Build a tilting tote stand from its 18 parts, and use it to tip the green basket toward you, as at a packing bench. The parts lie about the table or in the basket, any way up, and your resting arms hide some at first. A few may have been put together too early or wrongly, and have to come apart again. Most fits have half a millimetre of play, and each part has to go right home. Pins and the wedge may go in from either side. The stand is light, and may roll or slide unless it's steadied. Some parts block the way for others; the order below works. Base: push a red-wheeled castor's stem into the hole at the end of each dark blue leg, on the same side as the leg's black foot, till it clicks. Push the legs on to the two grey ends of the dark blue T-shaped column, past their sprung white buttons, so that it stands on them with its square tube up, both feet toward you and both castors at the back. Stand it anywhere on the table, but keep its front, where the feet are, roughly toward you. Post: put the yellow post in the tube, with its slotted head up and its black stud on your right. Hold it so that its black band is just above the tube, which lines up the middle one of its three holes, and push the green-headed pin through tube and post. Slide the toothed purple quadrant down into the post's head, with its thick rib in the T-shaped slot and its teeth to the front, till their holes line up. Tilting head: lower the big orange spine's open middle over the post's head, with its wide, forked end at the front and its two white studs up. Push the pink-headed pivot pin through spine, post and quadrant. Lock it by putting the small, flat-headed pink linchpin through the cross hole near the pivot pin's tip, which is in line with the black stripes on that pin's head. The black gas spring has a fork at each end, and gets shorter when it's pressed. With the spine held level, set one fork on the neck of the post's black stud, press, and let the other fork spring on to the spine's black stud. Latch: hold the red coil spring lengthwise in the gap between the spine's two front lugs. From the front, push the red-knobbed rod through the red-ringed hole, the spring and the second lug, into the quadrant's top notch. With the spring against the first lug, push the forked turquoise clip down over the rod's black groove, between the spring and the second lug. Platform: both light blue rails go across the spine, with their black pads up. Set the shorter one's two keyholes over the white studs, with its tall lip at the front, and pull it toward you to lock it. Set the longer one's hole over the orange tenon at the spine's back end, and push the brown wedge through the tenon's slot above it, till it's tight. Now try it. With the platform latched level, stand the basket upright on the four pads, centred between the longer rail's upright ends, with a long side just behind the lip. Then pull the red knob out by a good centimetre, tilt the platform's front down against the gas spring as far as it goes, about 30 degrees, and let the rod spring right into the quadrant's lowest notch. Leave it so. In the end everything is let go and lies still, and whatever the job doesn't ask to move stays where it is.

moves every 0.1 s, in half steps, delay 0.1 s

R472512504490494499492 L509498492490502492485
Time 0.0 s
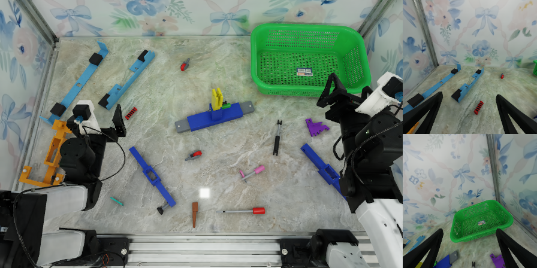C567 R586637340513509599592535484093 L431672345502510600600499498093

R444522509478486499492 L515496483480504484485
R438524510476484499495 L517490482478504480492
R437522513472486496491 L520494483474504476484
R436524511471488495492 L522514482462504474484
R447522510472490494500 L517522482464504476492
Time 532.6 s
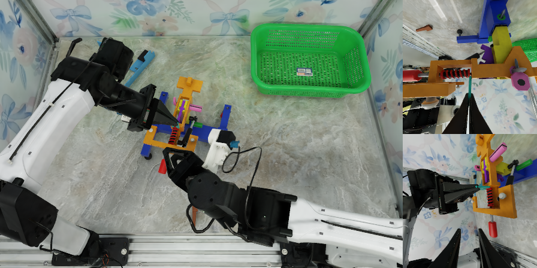C567 R483643300437536569538591486031 L486650320578561488524488596003

L501494494495500496498
L501494494495500496498
L501494494
L502496496
L503496498
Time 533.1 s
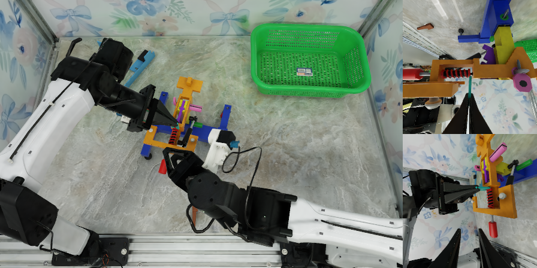C567 R483643300437536569538591486031 L486650320578561487524490597003

L503496498
L503496501
L503496501
L503496501
L503496501
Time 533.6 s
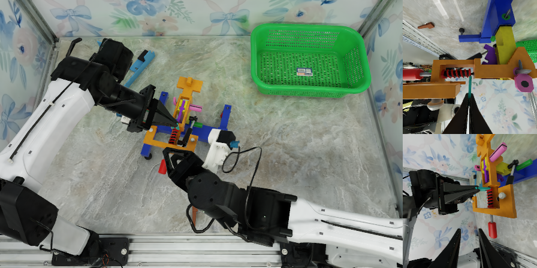C567 R483643300437536569538591486031 L486650320578560486524491597003

L503496501
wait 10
L500494500
L500488500
L501488506
L503488512
L502490511
L501496506
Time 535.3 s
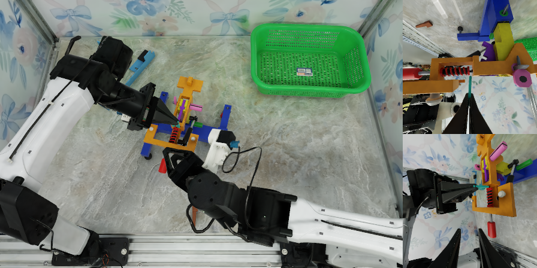C567 R483643300437536569538591486031 L487649321579560487524490597003

hold
hold
hold
hold
hold
hold
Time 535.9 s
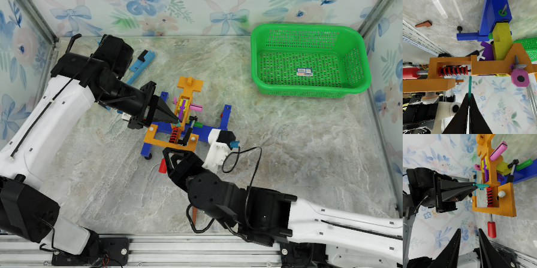C567 R483643300437536569538591486031 L487649321579560486524490597003

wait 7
L500504500
L498508501
L500512500
L498516501
L498516501
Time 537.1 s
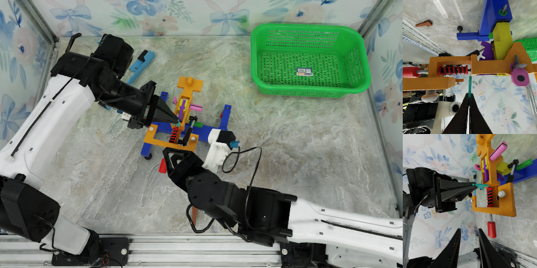C567 R483643300437536569538591486031 L487649321579560486524491597003

L500514500
L500512500
L500512500
L499512498
L497510499
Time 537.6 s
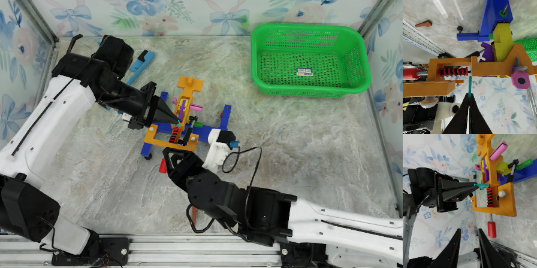C567 R483643300437536569538591486031 L487649321579559486524491597003

L498508501
hold
hold
hold
hold
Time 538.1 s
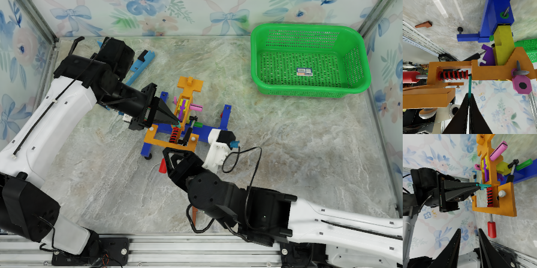C567 R483643300437536569538591486031 L487651321579559486524491597003

hold
L496500498
L497500495
L496502493
L496498493
L496494493
L497492495
L497492495
